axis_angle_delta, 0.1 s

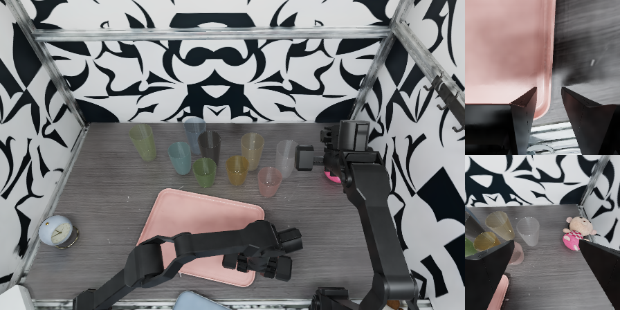R 355 -312 291, 77 -1 -64, -2 -100 -1, 86. L 124 -130 24, 0 1 -100, -21 -98 -1, 32. Camera -123 -60 888, 62 0 -79, 0 -100 0

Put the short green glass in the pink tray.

right position: 0.0 0.0 0.0; rotation: 0.04 -0.81 -0.58 0.1
left position: 0.0 0.2 0.6; rotation: 0.57 0.16 -0.80 0.2; gripper: 2.9
